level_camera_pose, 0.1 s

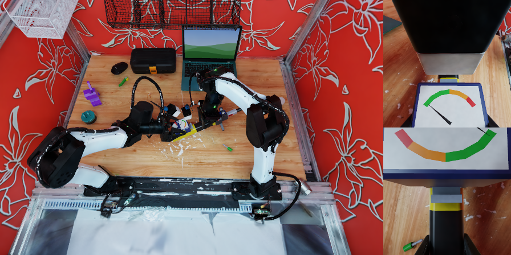R 56 767 414, -24 93 -29, -30 22 93, 33. L -39 753 386, 90 40 19, 29 -21 -93, 60. Camera 869, 1 89 46, 100 -1 0
R514692353476593471470522593033 L490688347590540519529479407060

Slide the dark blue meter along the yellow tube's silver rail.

R514692353477593470470522593021 L491688347591536522530479407057
